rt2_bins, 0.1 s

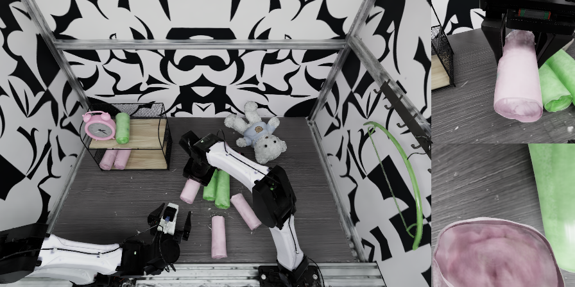R 316 16 107, 7 21 -98, -35 -91 -22, 45. L 182 76 136, 95 -23 -22, -27 -95 -14, 86. Camera -127 -44 899, 62 -2 -79, -1 -100 2

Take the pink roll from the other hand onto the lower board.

0 128 128 128 128 128 128 255 128 127 128 129 128 126 1
